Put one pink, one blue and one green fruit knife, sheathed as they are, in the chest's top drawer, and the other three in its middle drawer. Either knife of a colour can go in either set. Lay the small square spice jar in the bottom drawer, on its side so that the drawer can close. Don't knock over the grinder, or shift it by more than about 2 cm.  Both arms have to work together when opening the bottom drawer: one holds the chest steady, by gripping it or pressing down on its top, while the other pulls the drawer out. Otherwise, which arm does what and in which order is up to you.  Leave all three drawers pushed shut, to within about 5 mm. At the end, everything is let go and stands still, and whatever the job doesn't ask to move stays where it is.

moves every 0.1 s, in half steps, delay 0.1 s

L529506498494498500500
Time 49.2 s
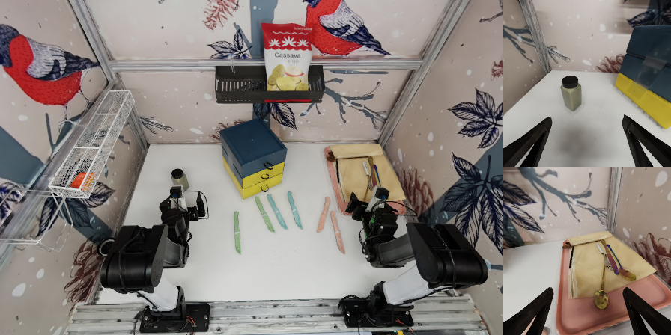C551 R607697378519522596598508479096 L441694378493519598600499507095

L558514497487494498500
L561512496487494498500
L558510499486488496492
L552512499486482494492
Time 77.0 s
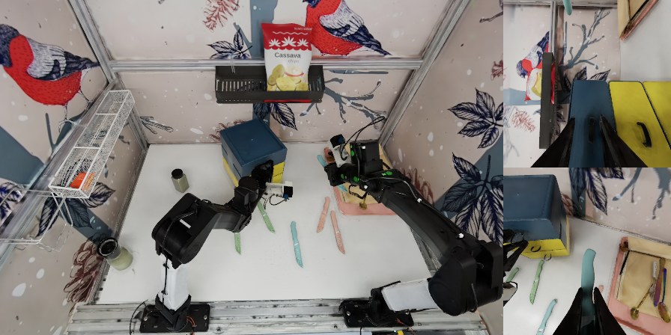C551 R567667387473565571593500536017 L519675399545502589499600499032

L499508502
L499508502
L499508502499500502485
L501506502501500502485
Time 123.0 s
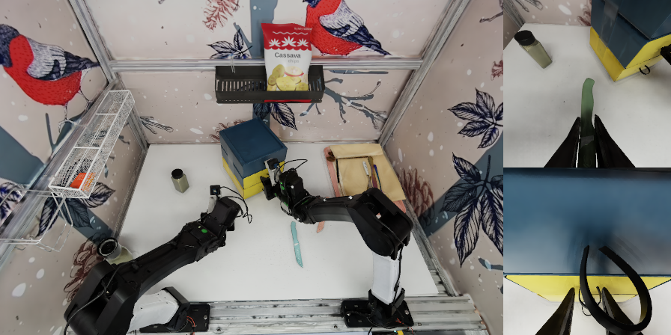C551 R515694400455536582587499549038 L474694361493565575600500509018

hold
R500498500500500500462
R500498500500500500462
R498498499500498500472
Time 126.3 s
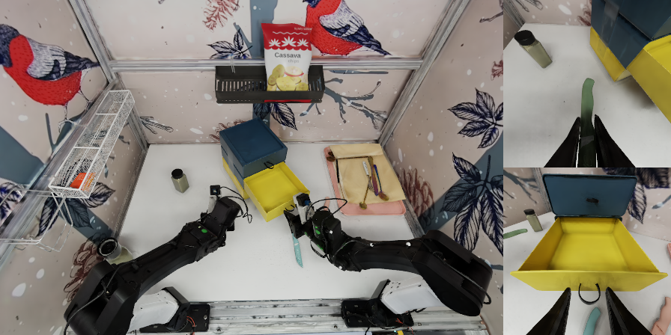C551 R536694363454536581587499550049 L474694361493565575600500509018

R510500484 L512474505498496501490
R518500470 L525446507498490499490
R516500470 L525446507499490498490
R516510470496506499500 L530456503496484499490
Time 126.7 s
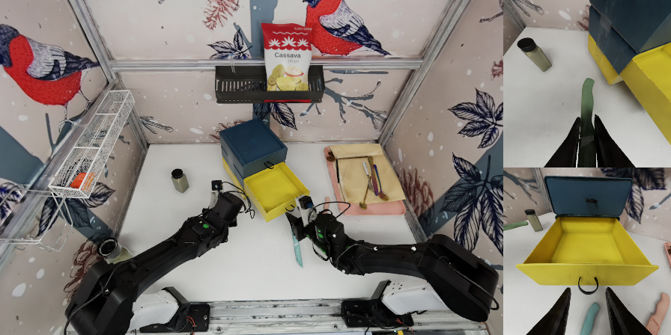C551 R538693360454534582587499550049 L478684363495563577599496509018

R517526468491514497500 L527474498490480503490
R522542460486518494500 L538466501489476503490
R523536472488518495500 L523474499492480502490
R525540478486524496494 L528486502492476502490
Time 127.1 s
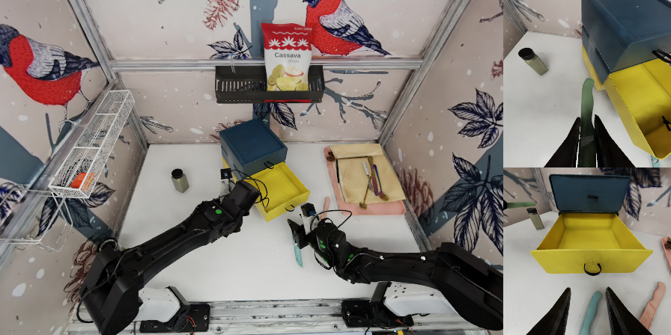C551 R539695354457537582589500546049 L487675365492565576599494516018

R525546478484528494494 L534500502491474505490
R522554470481532493500 L557498510491474505490
R523550480483528493500 L539502505493478504490
R526552482483532493495 L535510506495476504490
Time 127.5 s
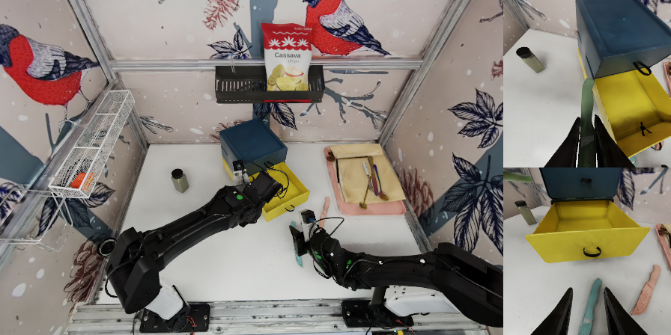C551 R540701349466543584593501537043 L497672368487567573597492525018

R526548482484534494495 L540522507493474504490
R520548475484536494500 L561528515493474504490
R518536484488530495500 L544530508495480506490
R523534485488532495500 L540532507496480507490
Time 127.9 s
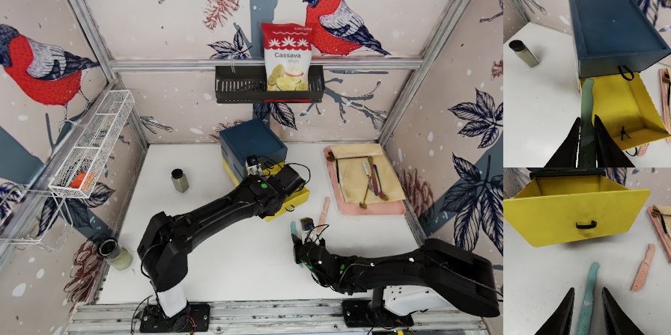C551 R542707344478550584597501525039 L508672371482569570594490534018

R525536484488532493500 L538532509496480507490
R521538479488530493500 L551532518496480507490
R522534483489528493500 L543538510496484507490
R524524491493522492500 L528536504495486510490
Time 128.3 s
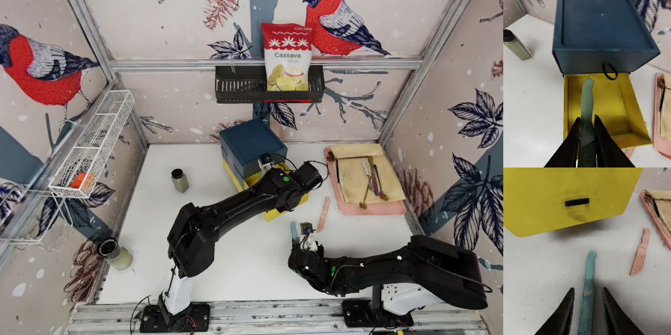C551 R543712341488555582599501514039 L518674375479569569590487541018

R520512498496516493500 L517530501495486512490
R515506502498510494500 L516526504495488512490
R511504501500506494500 L509528503495490512490
R507502502500504494500 L503532497494492514490
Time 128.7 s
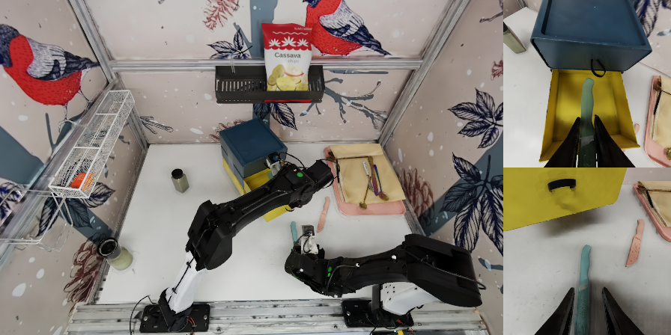C551 R545713341492557582600501509039 L524675377477570567588486545018

R507502502500504494500 L501530498494494514490
R505502503500504494500 L503530497496494514490
R505502503 L503530497496496514490
L503530497496496514490
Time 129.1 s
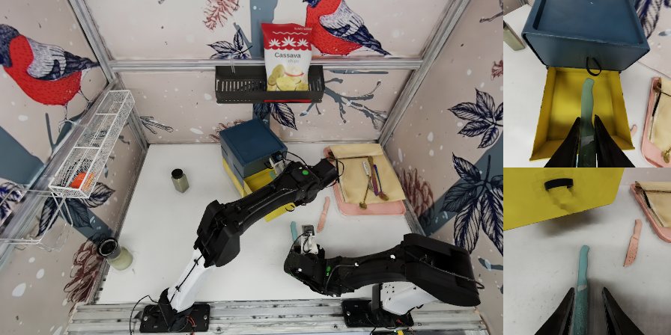C551 R545714341494557582600499507039 L526676378475571566587486547018

L501530496496496516490
L496528495496496516490
L492528494496498516490
L488526493496498516490
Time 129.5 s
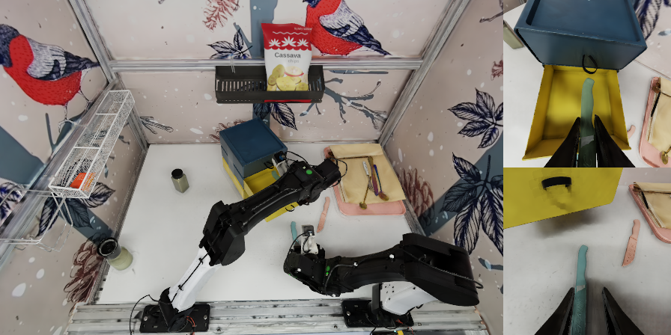C551 R546714341495557582600498507039 L528676379475571566587486548018

L488526495496498514490
L488526495496498514490
L490526495496498514490
L493524496497498511490
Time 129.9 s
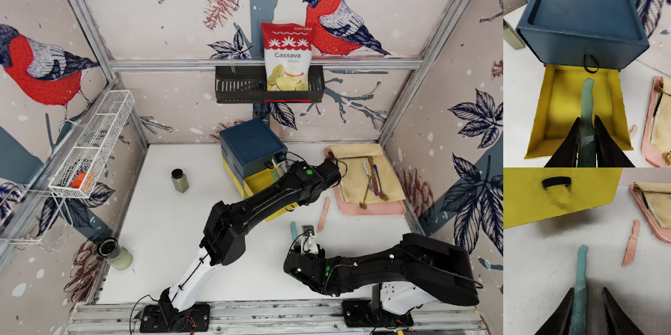C551 R546714341495557582600498507039 L527677378473571565587489548018

L495518497498498509490
L497506497
hold
hold
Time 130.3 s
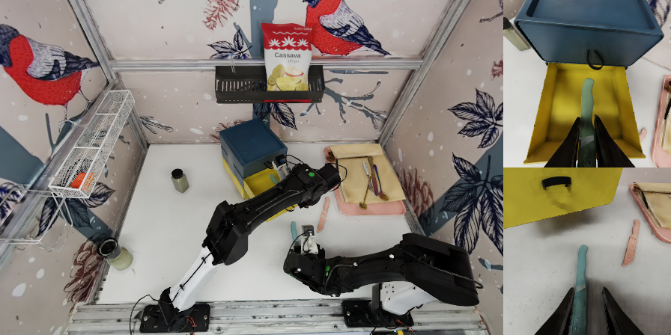C551 R546714341495557582600498507039 L526679378469570564587493549018

hold
hold
L498510509499502498490
L495522518497502497490
R493506506 L488540535494504495490
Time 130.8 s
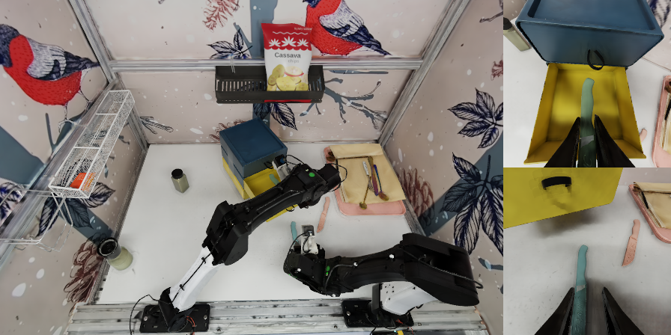C551 R546714341495557582600498507039 L526681378469570564587493549018

R489510514 L485546548494504493490
R482522524500498500500 L478536561495504491490
R475526535 L479520563498504488490
R474530531499494504500 L486518552501506489490
